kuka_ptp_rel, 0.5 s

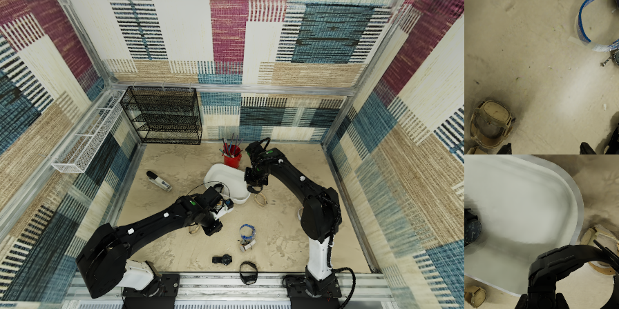R joints 29 116 103 -65 -7 36, 377 -79 130, 11 20 -97, -11 -97 -22, 20. L joints -44 85 55 -44 8 12, 205 74 90, 8 -30 -95, -84 -53 9, 48. Camera -60 18 894, 62 -1 -78, 0 -100 2

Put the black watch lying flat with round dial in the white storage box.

R: PTP_REL {A1 2.00, A2 14.68, A3 23.85, A4 -5.83, A5 1.56, A6 5.51}
R: GRIP(0.0)
L: PTP_REL {A1 -18.77, A2 -17.19, A3 -15.93, A4 4.47, A5 -2.84, A6 -1.13}
L: GRIP(61.5)
